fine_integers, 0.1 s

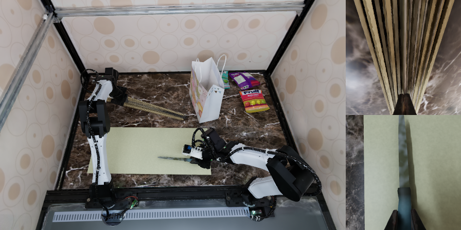R 171 -67 35, 8 60 -79, 99 -14 -1, 17. L 530 288 26, 24 -24 -94, 90 -31 31, 0. Camera -172 27 985, 53 -1 -85, -1 -100 0
17143,-6745,3507,-19893,-17130,-6654,1721,53006,28778,2629,22970,15937,881,42

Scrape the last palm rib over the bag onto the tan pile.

17144,-6745,3507,-19889,-17128,-6653,0,53006,28778,2629,22970,15937,881,0
